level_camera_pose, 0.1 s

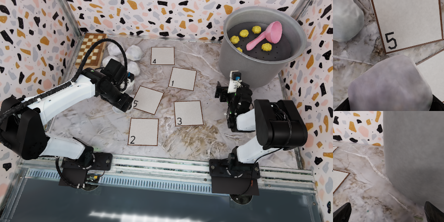R 285 739 519, 3 27 96, 100 -8 -1, 92. L -191 739 419, 13 97 21, 85 0 -53, 77. Camera 844, 0 89 46, 100 0 0
R571685380503527596600492499092 L452685355513597521585500447077

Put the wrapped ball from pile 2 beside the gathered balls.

L444686360510597522591500458075
